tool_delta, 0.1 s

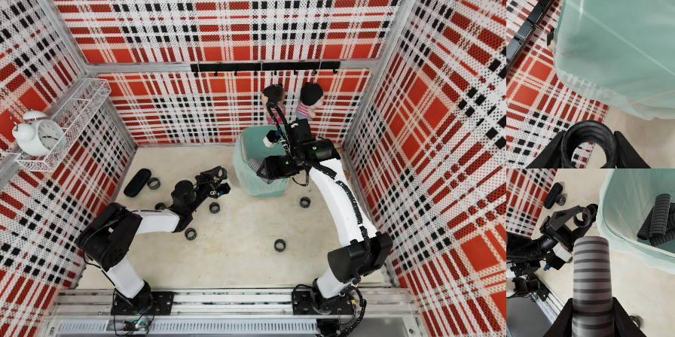R 26 582 454, -63 72 28, 75 48 45, 35. L -138 702 547, 57 4 82, 39 87 -31, 44. Camera 890, -1 78 63, 100 2 0

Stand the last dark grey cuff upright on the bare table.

R547525500489516498465 L464501492500495482456
